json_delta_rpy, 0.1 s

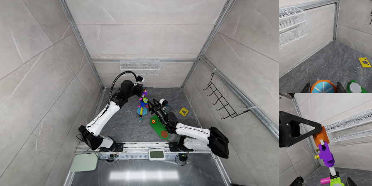R 267 -36 346, 82 51 27, 57 -75 -32, 60. L 355 27 420, 66 -70 -26, -73 -68 -3, 33. Camera -122 65 910, 65 -1 -76, -1 -100 0

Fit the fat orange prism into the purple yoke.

{"left": {"position": {"x": 0.0, "y": 0.2, "z": -1.1}, "grip": 0.00}}
